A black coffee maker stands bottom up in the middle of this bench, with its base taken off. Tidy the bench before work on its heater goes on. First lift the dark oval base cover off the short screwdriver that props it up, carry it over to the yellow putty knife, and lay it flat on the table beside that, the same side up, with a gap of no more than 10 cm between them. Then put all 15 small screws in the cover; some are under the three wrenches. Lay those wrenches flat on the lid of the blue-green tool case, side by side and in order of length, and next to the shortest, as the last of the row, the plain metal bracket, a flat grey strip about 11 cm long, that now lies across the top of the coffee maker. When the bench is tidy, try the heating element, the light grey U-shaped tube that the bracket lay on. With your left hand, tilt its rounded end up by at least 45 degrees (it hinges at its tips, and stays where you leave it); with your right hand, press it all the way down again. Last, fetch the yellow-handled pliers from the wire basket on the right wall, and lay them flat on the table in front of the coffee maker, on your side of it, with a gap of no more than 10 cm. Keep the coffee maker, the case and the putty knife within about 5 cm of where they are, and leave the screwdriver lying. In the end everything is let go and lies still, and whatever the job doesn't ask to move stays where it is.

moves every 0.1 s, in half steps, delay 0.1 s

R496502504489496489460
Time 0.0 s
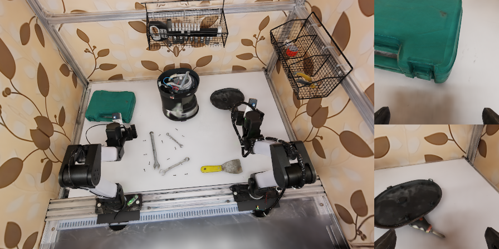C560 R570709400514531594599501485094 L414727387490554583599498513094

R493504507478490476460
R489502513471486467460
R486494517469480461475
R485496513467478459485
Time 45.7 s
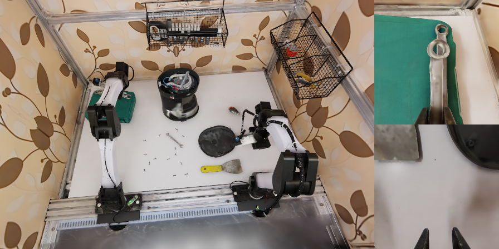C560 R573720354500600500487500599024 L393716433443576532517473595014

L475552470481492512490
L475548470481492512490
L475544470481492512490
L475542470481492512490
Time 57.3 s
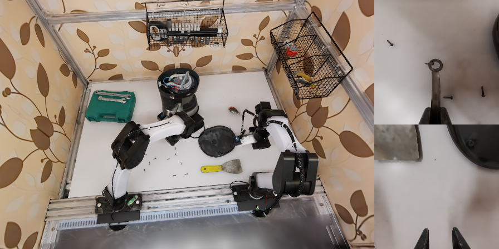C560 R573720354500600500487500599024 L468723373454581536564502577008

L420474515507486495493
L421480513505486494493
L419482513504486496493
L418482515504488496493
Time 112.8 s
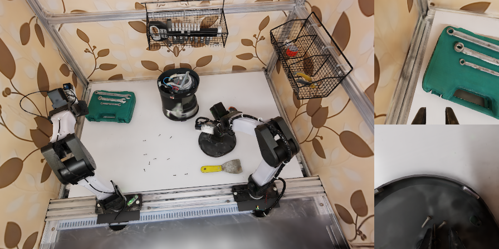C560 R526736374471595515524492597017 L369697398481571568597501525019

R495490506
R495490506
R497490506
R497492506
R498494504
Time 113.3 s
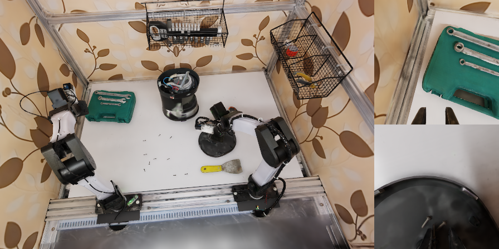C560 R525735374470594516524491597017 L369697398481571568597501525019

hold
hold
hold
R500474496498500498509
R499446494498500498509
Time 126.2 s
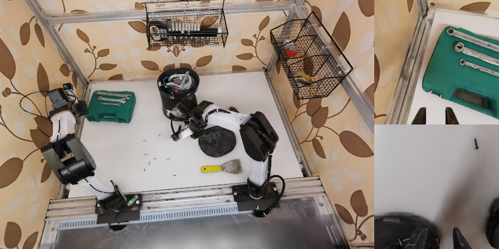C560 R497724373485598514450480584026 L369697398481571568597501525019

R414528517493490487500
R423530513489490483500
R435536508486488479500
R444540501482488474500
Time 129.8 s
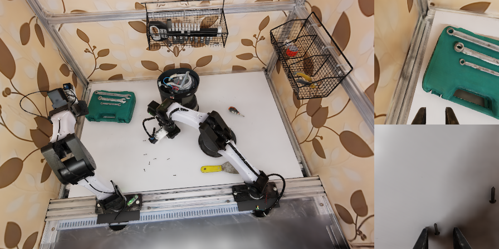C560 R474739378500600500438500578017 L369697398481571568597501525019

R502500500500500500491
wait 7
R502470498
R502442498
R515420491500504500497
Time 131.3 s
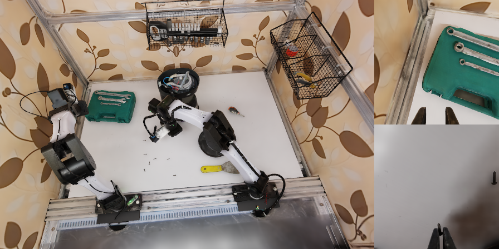C560 R481730373504600497440505580004 L369697398481571568597501525019

R569464472507512509497
R567474488509514511497
R564478500509512511497
R565478512509512511497
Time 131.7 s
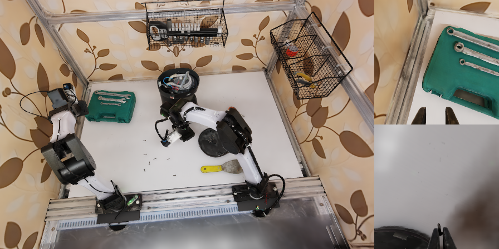C560 R494728367505600496444506583004 L369697398481571568597501525019

R569480518509512511497
R570480520509510509497
R570480520509506509497
R543480518509502509497
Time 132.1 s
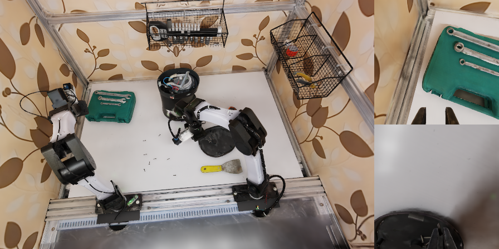C560 R509728368504600496452505588004 L369697398481571568597501525019

R539488517509500507497
R535494515507500507497
R539498511508500505497
R527492512508498505497
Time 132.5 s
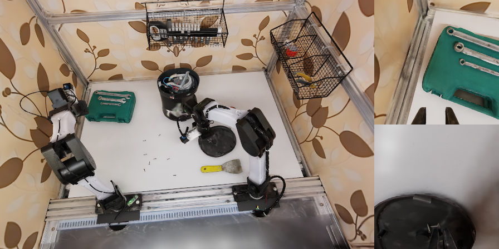C560 R516729368503600496455504589004 L369697398481571568597501525019

R511496515509498507497
R501502514509496507497
R499508510508498505497
R499506510508498505497
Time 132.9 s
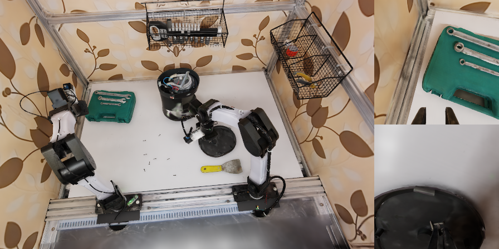C560 R519732369502600497456504589004 L369697398481571568597501525019

R499504512508498505497
R499506510506500505497
R501506510
R499508510
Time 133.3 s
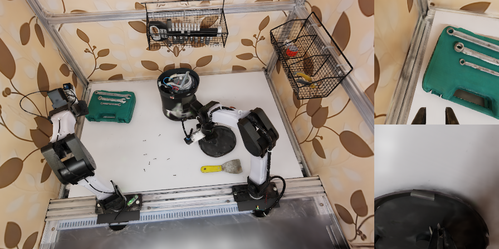C560 R519734369501600498456502590004 L369697398481571568597501525019

R499504508504498502515
R497500506504498502515
R499498506502498500511
R500498504
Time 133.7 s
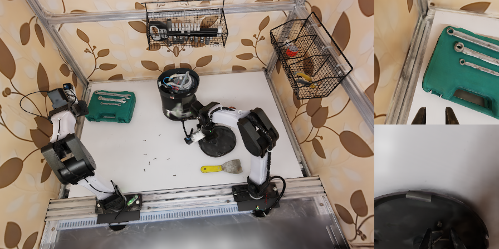C560 R519735370500600499456501590017 L369697398481571568597501525019

R500498504
R500498504
R500498504
R500498504
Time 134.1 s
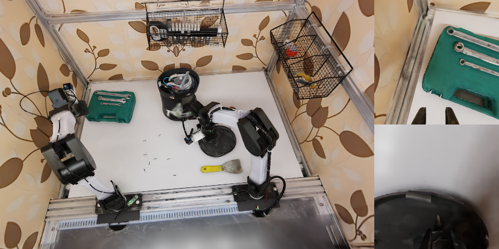C560 R519735370500600499456501590017 L369697398481571568597501525019

R500498504
R500498504
R500498504
R500498504
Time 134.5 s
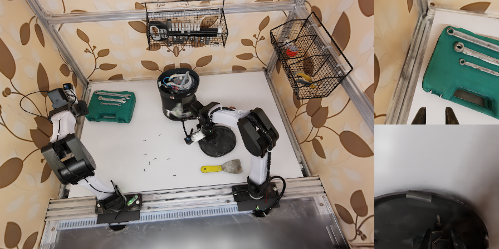C560 R519735370500600499455501589017 L369697398481571568597501525019

R500498504
hold
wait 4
R498474498500502500508
R496446496500502500508
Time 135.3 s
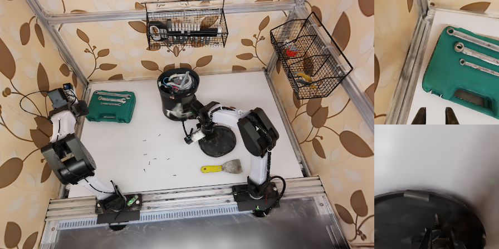C560 R519734370500600500455500589021 L369697398481571568597501525019

R473440484500504500500
R454446470500506500500
R438466454500510500500
R431484446498512500500
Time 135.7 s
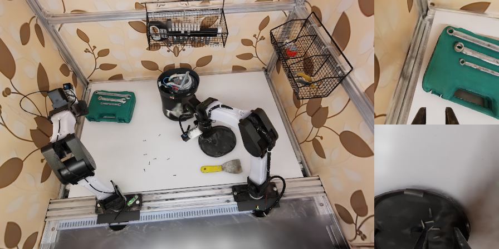C560 R513727369499600501455499589025 L369697398481571568597501525019

R430498448498514500500
R430508452496516498500
R428512455496518498500
R426510455496518498500
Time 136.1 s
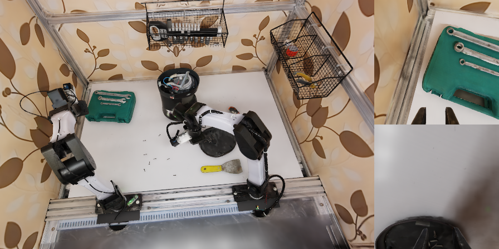C560 R500727362499600501458499591025 L369697398481571568597501525019

R426508455498518500500
R426508455498518500500
R428510453498518500500
R430510456496516498500
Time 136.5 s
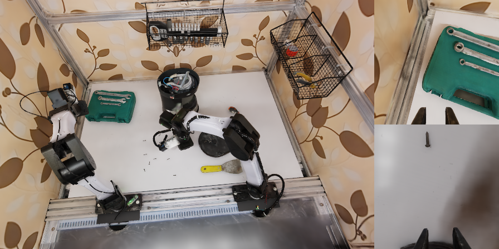C560 R488728356499600501462499592025 L369697398481571568597501525019

R434510456496516498500
R439510459496516498500
R463510469496514498500
R470516471496512498500
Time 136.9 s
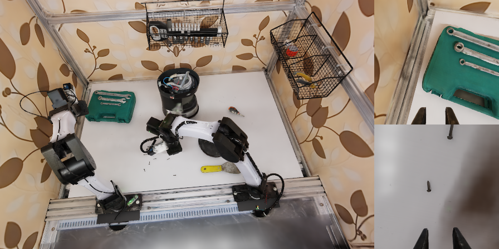C560 R478729352499600501465499594025 L369697398481571568597501525019

R474522474496510498500
R476520478498508498500
R480526478498506500500
R485528483
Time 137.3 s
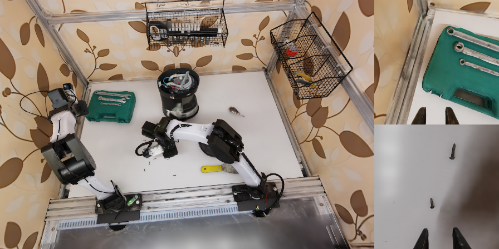C560 R474732349500600500469500595025 L369697398481571568597501525019

R487528489
R491532489
R493534487
R497536486
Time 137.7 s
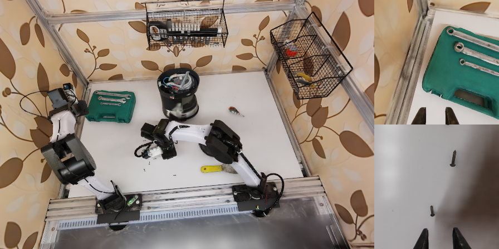C560 R473734349500600501470499595025 L369697398481571568597501525019

R497530486
R499530486
R497530486
R499526486
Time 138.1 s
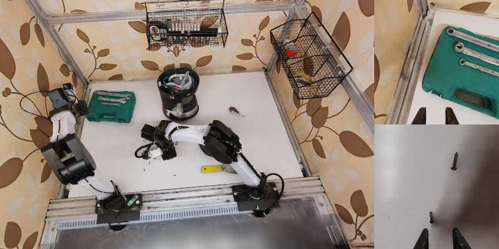C560 R473736349499600501470499595025 L369697398481571568597501525019

R499524486
R499520486
R501518486
R501518486
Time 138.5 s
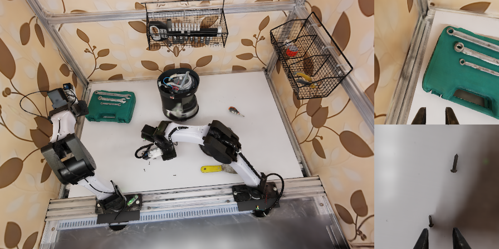C560 R472737349499600501470499595025 L369697398481571568597501525019

R501518486
R501514486
R499510492
R498504496
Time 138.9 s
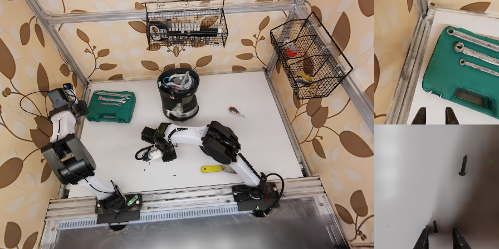C560 R473739348500600500470500595025 L369697398481571568597501525019

hold
hold
hold
hold
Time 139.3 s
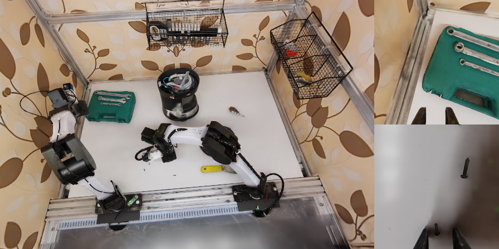C560 R473739347500600500471500596025 L369697398481571568597501525019

R502498500500500498475
R502498500500500498475
R500498500500500500491
hold
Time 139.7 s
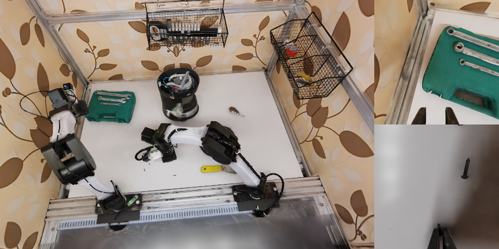C560 R473739347500600500471500596004 L369697398481571568597501525019

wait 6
R500470502
R500442500
R513420507500504500497
R529408511500506500497
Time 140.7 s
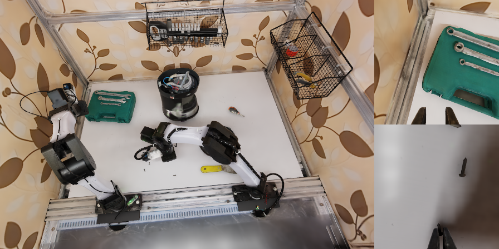C560 R472736348500600500471500596004 L369697398481571568597501525019

R559422519500508500497
R578432529502510502497
R589448538502510504497
R593466538502508502497
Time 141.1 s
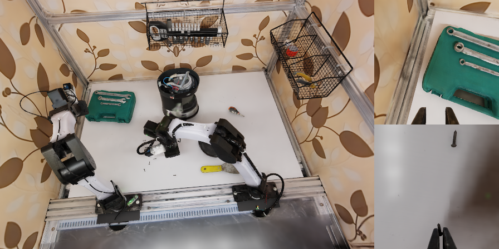C560 R479729350502600499475501597004 L369697398481571568597501525019

R585478538504504504497
R579480537503502506497
R575478539505502508497
R573476543507502509497
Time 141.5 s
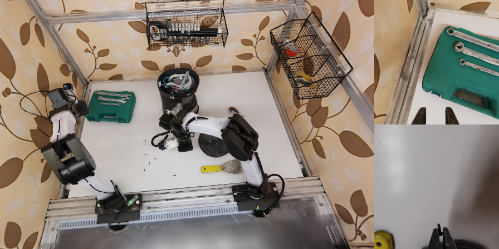C560 R494729355504600497482504598004 L369697398481571568597501525019

R575476541507502509497
R575478539507500507497
R579480539505500507497
R577480539505500507497
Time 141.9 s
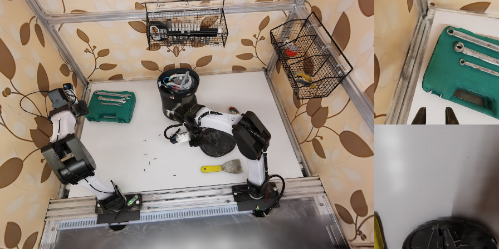C560 R507728361503600497487503599004 L369697398481571568597501525019

R554482527506498505497
R546488522508496505497
R540494520508496505497
R546498520506498505497
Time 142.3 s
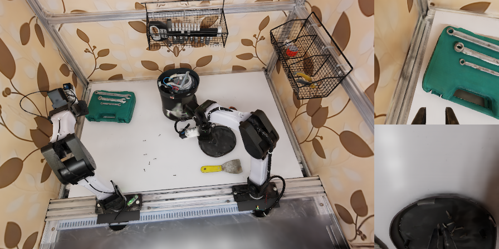C560 R516729366502600497490503599004 L369697398481571568597501525019

R534492519508498505497
R521498514508496505497
R509502507508496505497
R505506507508496505497
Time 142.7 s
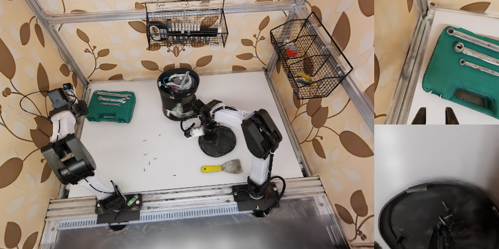C560 R521731368502600497492503600004 L369697398481571568597501525019

R505506507506498505497
R505506507506498505497
R505508507506498503497
R508510505
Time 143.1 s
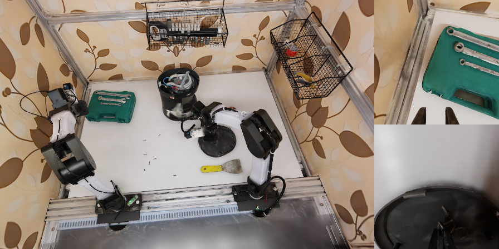C560 R521733368501600498492502600004 L369697398481571568597501525019

R508510505
R508506505504498502515
R510504503502498500515
R510500503502498500511
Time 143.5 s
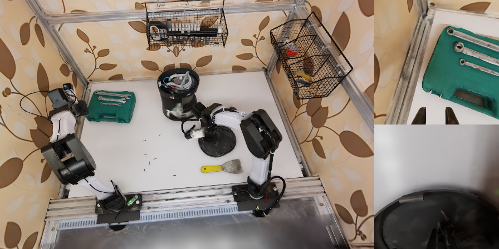C560 R521735368500600499492501600017 L369697398481571568597501525019

R508500503
R508500501
R508500501
R508498501
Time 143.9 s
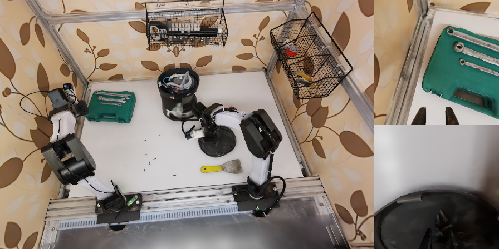C560 R522735368500600499492501600017 L369697398481571568597501525019

R506496501
R502494502
R502494500
R500494502
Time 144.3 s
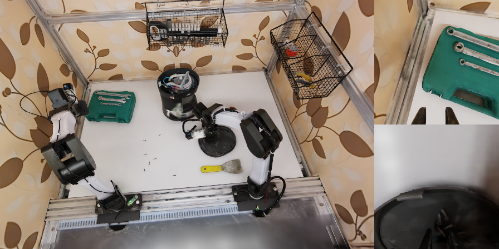C560 R522736368500600499491501600017 L369697398481571568597501525019

R500494502
R500494502
R500494502
R500496502
hold
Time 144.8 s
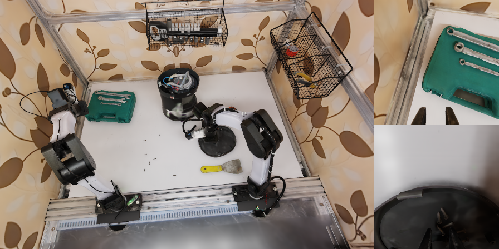C560 R522735368500600500491500600017 L369697398481571568597501525019

hold
hold
R498472496500502500508
R497444494500502500508
R478438478500506500500
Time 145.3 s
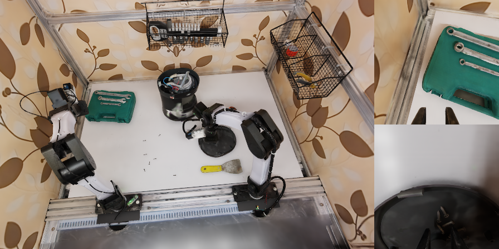C560 R523734368500600500491500600023 L369697398481571568597501525019

R459442464500508502500
R445470443498510500500
R442492431494514497500
R440500432496518498500
